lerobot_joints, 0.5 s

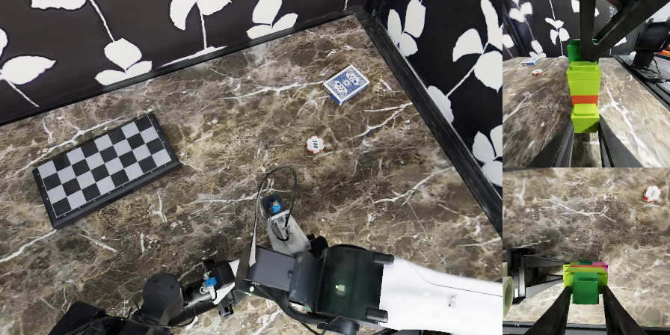R joints 56 82 61 -54 20 50, 216 -94 127, 40 1 -91, 4 -100 1, 42. L joints -40 127 30 83 47 10, 220 -43 43, 4 -99 -16, -100 -4 2, 31. Camera 137 -8 759, 37 -13 -92, -36 -93 -1
{"right_j1.pos": 56.1, "right_j2.pos": 82.3, "right_j3.pos": 60.9, "right_j4.pos": -53.6, "right_j5.pos": 19.6, "right_j6.pos": 49.6, "right_grip.pos": 45, "left_j1.pos": -40.4, "left_j2.pos": 126.6, "left_j3.pos": 29.8, "left_j4.pos": 82.6, "left_j5.pos": 46.7, "left_j6.pos": 10.1, "left_grip.pos": 33}

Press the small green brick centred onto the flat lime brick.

{"right_j1.pos": 56.1, "right_j2.pos": 82.1, "right_j3.pos": 61.3, "right_j4.pos": -53.8, "right_j5.pos": 19.5, "right_j6.pos": 49.9, "right_grip.pos": 45, "left_j1.pos": -40.4, "left_j2.pos": 126.6, "left_j3.pos": 29.8, "left_j4.pos": 82.6, "left_j5.pos": 46.7, "left_j6.pos": 10.1, "left_grip.pos": 57}
